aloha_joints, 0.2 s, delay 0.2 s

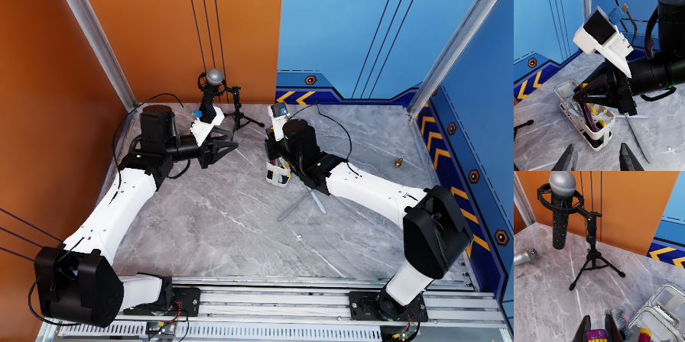R joints 41 101 72 7 13 6, 429 15 229, 83 41 -37, 44 -90 0, 11. L joints -8 76 61 -12 54 22, 342 122 294, 42 -87 -28, -90 -44 1, 34. Camera -98 44 849, 53 1 -85, 2 -100 0
[-0.137, 1.327, 1.061, -0.211, 0.935, 0.376, 0.37, 0.717, 1.757, 1.253, 0.119, 0.233, 0.099, 0.12]

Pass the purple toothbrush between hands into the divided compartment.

[-0.137, 1.327, 1.061, -0.211, 0.935, 0.376, 0.37, 0.728, 1.772, 1.067, 0.340, 0.247, 0.098, 0.00]
